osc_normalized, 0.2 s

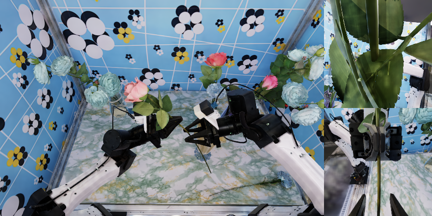R 203 -17 380, -7 95 -32, 99 3 -13, 36. L 211 21 449, 12 -87 47, -99 -7 13, 0. Camera -114 67 888, 64 0 -77, 1 -100 0

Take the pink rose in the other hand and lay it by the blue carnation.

[0.003, -0.002, 0.004, 0.000, 0.000, 0.000, 0.21, 0.000, 0.000, 0.000, 0.000, 0.000, 0.000, 1.00]
